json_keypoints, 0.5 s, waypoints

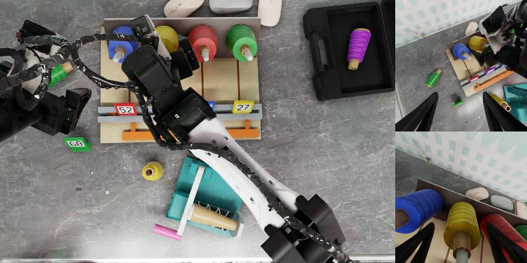R 520 54 104, 79 13 -59, 31 -93 21, 89. L 402 206 232, 52 -24 -82, -41 -91 0, 77. Camera 278 -4 719, 10 -3 -99, 0 -100 3
{"right": {"points": [424.6, 38.4, 175.4, 502.9, 105.1, 92.9, 537.1, 3.7, 115.9]}, "left": {"points": [339.1, 233.8, 330.4, 382.1, 161.5, 232.1, 422.0, 249.7, 232.3]}}

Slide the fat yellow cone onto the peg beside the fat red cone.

{"right": {"points": [374.0, 22.8, 202.1, 453.7, 86.9, 120.1, 486.0, -11.0, 142.9]}, "left": {"points": [288.9, 165.3, 237.4, 370.2, 116.4, 151.7, 377.4, 204.3, 153.8]}}
